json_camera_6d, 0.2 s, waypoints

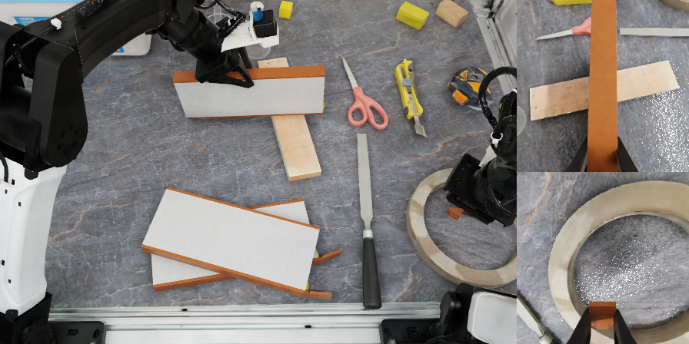R 325 52 742, -1 32 95, 82 54 -17, 20. L -20 -165 801, 62 39 68, -2 87 -49, 22. Camera 727, 2 -50 -87
{"right": {"position": [0.325, 0.052, 0.742], "rotation": [0.565, -0.778, 0.274, 0.825, 0.539, -0.171], "gripper": 0.020}, "left": {"position": [-0.020, -0.165, 0.801], "rotation": [0.782, -0.292, -0.551, -0.020, 0.872, -0.489], "gripper": 0.022}}

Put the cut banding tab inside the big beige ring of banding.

{"right": {"position": [0.326, 0.058, 0.769], "rotation": [0.486, -0.841, 0.238, 0.874, 0.471, -0.117], "gripper": 0.000}, "left": {"position": [-0.030, -0.145, 0.821], "rotation": [0.822, -0.305, -0.481, -0.004, 0.841, -0.541], "gripper": 0.000}}
